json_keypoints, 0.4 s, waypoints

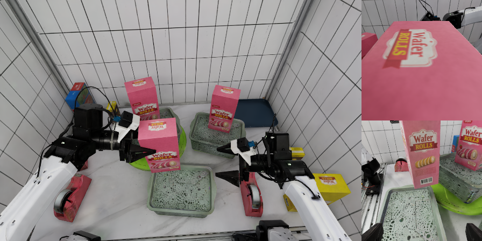R 207 -151 254, 23 95 -21, 97 -24 -2, 92. L 235 63 350, 2 -98 -21, -100 -2 -3, 61. Camera -94 -15 818, 66 -2 -75, -6 -100 -2
{"right": {"points": [179.9, -265.7, 278.7, 152.9, -138.3, 254.9, 261.5, -164.7, 252.5]}, "left": {"points": [232.1, 180.5, 375.6, 194.5, 62.6, 348.6, 275.6, 64.1, 351.1]}}

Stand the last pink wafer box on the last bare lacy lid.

{"right": {"points": [179.8, -265.6, 278.8, 152.9, -138.2, 254.8, 261.4, -164.8, 252.5]}, "left": {"points": [246.0, 128.0, 327.5, 197.9, 15.5, 301.1, 268.4, 8.0, 300.1]}}
